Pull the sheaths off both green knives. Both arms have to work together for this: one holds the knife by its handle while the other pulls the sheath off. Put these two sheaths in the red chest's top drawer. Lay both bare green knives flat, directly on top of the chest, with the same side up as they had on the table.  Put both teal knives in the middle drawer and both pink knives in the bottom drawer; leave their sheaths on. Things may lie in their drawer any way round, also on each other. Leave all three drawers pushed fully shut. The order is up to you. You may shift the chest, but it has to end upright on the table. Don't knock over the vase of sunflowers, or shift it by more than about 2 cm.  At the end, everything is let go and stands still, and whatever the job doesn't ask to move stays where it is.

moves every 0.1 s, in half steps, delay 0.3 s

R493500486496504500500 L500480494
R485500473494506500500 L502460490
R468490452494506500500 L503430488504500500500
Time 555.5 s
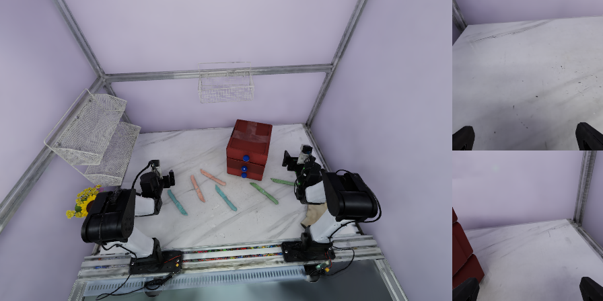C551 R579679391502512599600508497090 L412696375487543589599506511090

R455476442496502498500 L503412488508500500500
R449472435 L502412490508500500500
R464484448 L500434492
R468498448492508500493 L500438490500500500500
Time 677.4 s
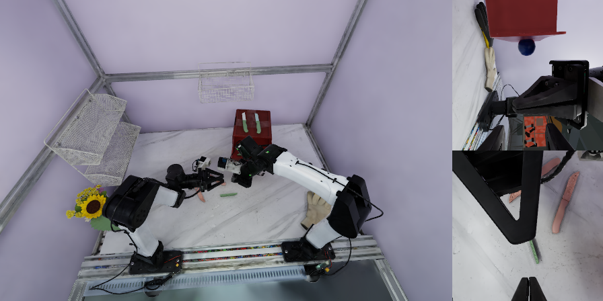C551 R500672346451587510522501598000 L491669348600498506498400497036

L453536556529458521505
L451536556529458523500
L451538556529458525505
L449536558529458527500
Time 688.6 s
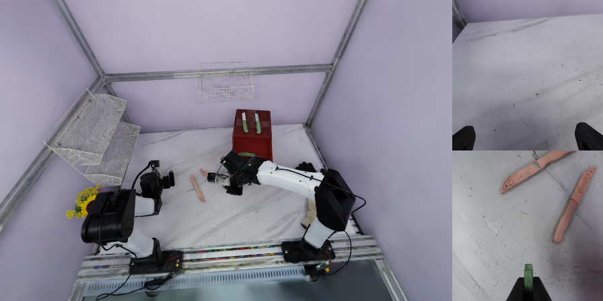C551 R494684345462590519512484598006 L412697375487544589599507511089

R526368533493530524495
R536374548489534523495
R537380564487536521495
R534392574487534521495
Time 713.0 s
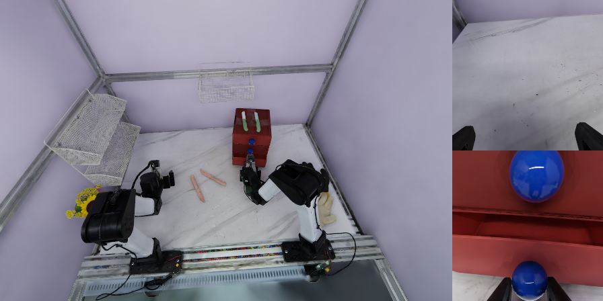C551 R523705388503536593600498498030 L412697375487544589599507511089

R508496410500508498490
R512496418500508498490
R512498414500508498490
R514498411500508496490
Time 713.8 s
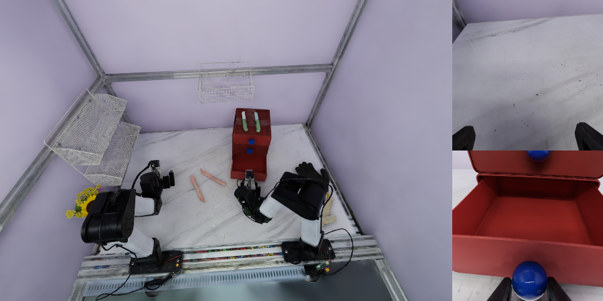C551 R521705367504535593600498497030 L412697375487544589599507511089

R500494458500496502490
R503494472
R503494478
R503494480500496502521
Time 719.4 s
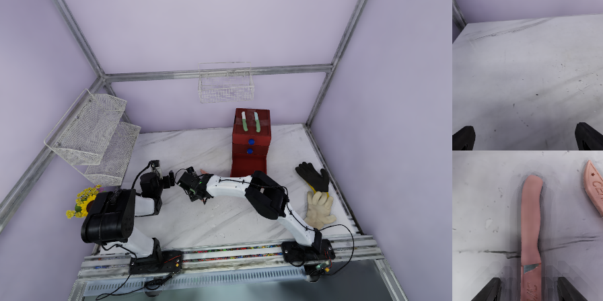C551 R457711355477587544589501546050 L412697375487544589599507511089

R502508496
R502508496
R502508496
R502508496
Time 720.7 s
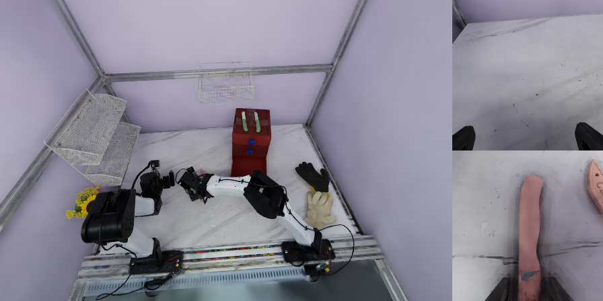C551 R457713356476587543588501547033 L412697375487544589599507511089

R508506498498502496483
R512494495498500494490
R516484493496500492490
R522440499496500492490
R526396503496498494490
R547362520498494498490
R562334537500490506490
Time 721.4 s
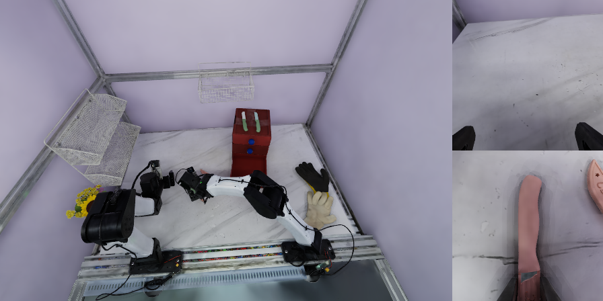C551 R457713356477587543588500547018 L412697375487544589599507511089

R542342538505492514490
R538352540507490518490
R539380532507484516490
R551398526503480512490
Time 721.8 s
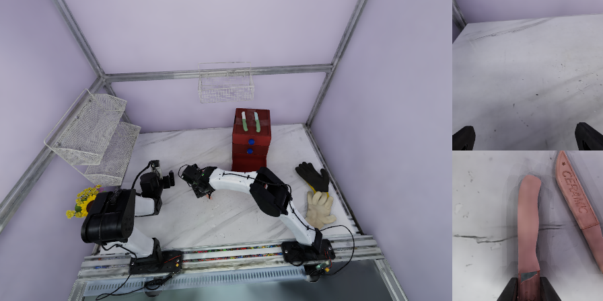C551 R467706358486592537587494548018 L412697375487544589599507511089

R535406522505484514490
R536394534509486516490
R538388536511484519490
R548386536509482516490
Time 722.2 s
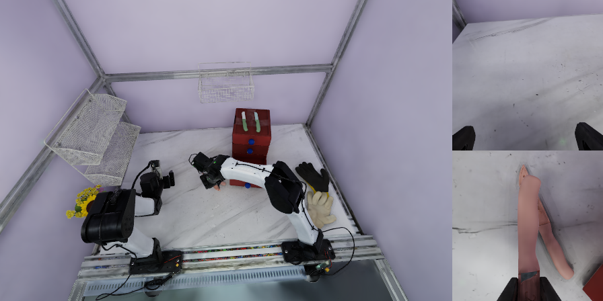C551 R475698361484593534585495552018 L412697375487544589599507511089

R535394532511486517490
R541402530511486517490
R547412524511484517490
R557416523509482514490
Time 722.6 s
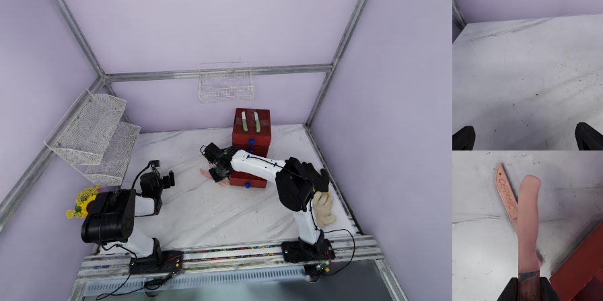C551 R485694366483594530582497557018 L412697375487544589599507511089

R565418527511484517490
R567424529513484517490
R561432521515484517490
R557436523517482519490
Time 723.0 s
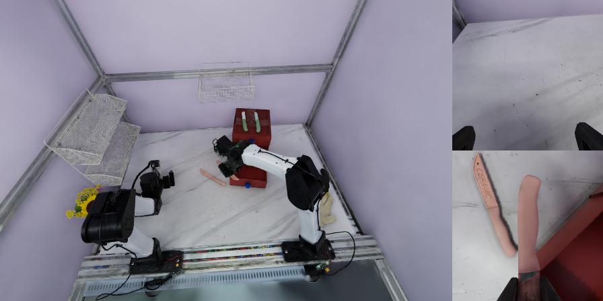C551 R497690370483595526580498560018 L412697375487544589599507511089

R549438524517484519490
R543438528519486519490
R531436528521486519490
R521436525523488517490
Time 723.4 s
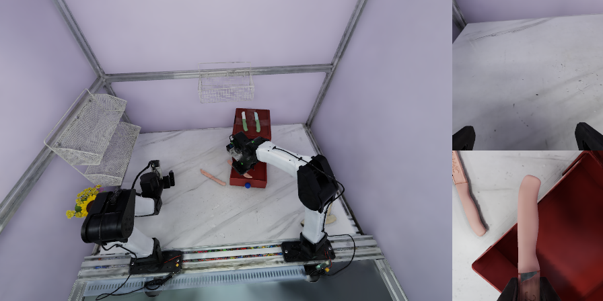C551 R510691371483596522578500563018 L412697375487544589599507511089

R511434523523488517490
R505434524523490517490
R503434526523492517490
R501434524523494517490
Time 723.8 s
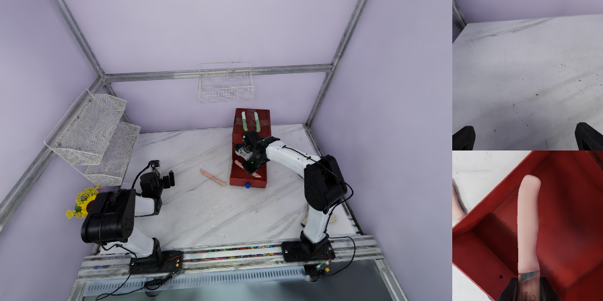C551 R521693373481596519575502566018 L412697375487544589599507511089

R499434524523494515490
R499434524521496515490
R499434524521496515490
R497436524521496515490
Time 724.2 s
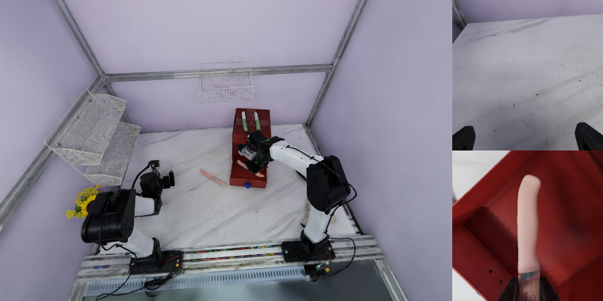C551 R524693373480596519574502568018 L412697375487544589599507511089

R493436520521496515490
R487434519521496515490
R485432519523496515490
R483432521523498515490
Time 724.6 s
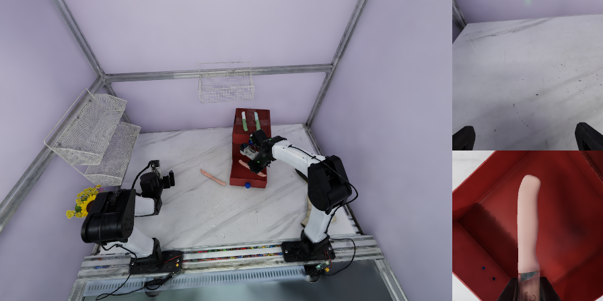C551 R526693374480596518573502568018 L412697375487544589599507511089

R485432521523498515490
R485438519519498513490
R489456516516500511490
R493476512508500506490
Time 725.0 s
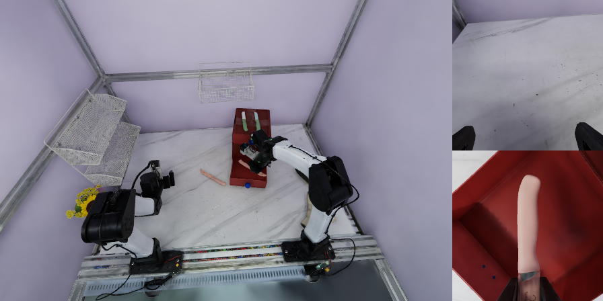C551 R526692374478595520572502569018 L412697375487544589599507511089

R496488510
R498494506
R498496504
R498496504
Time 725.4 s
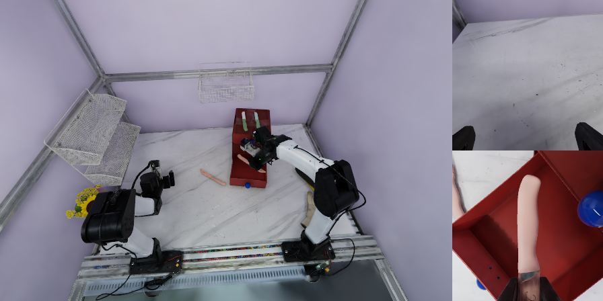C551 R525686375473593526572501570018 L412697375487544589599507511089

hold
hold
hold
R502506498
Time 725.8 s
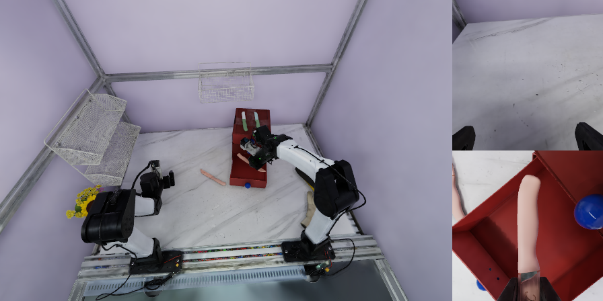C551 R525685376473592527572501569018 L412697375487544589599507511089

R502506498
R500510504500502498490
R498514510502504500490
R495530520504504500490
R495548526504506500490
R497576522502506500490
R499600514498506498490
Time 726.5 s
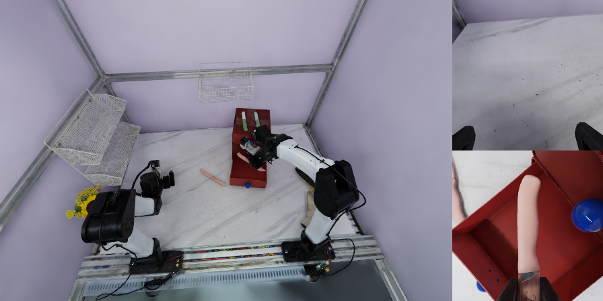C551 R524684377472592529572500569018 L412697375487544589599507511089

R504606504496506498490
R506598504496506498490
R506582502498506498490
R506570500498504498490
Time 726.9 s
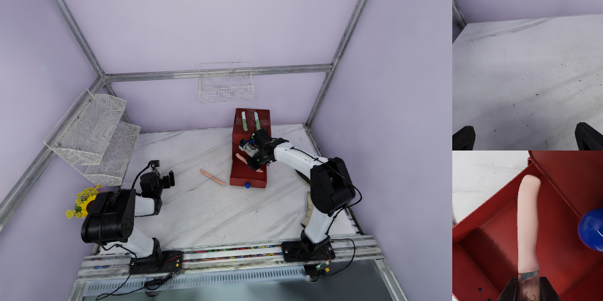C551 R523692380471591530572500569018 L412697375487544589599507511089

R508554496498504496490
R508544494496504496490
R508534494496504496519
R508532492496504496519
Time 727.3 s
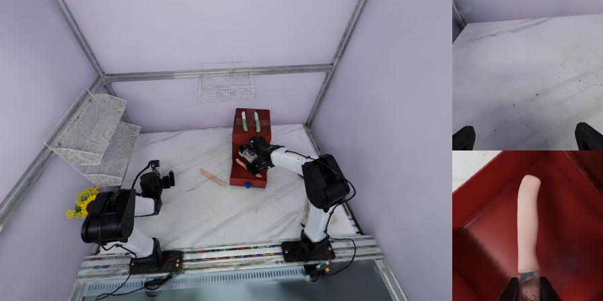C551 R523702380472591529573501569018 L412697375487544589599507511089

R510532490494504496516
R511534488492504496500
R513534487492504494500
R513534487492504494500
